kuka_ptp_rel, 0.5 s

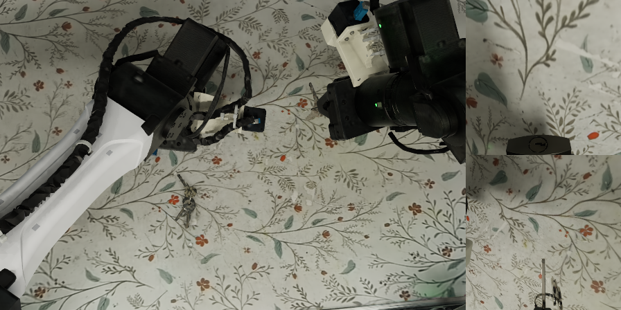R joints 17 90 71 -50 -18 8, 320 -146 139, 22 40 -89, 26 -90 -34, 1. L joints -38 116 87 -47 -2 63, 347 39 49, 21 -12 -97, -96 18 -23, 32. Camera 164 8 760, 16 -4 -99, -9 -100 3

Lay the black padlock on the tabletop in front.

R: GRIP(0.0)
L: PTP_REL {A1 2.33, A2 -15.07, A3 -23.23, A4 24.22, A5 4.49, A6 13.01}
L: GRIP(0.0)
